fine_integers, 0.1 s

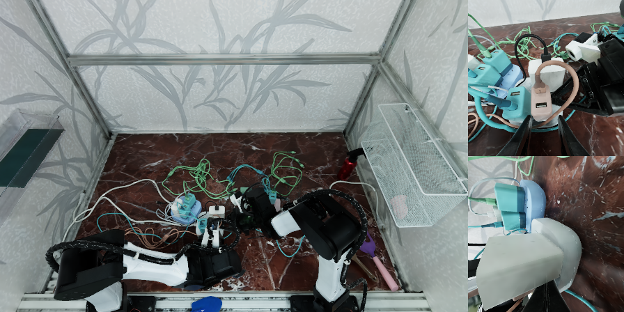R 253 13 39, 5 89 -46, 3 -46 -89, 1. L 210 36 67, 87 -4 -49, -9 -99 -7, 34. Camera -130 -42 889, 64 1 -77, 0 -100 -1
25321,1268,3937,-20444,-24,-707,70,21021,3554,6719,-26886,1800,-15792,3396

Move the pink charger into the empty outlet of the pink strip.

24508,108,1311,-21242,638,-230,222,21216,3570,6989,-26805,1690,-15938,3340
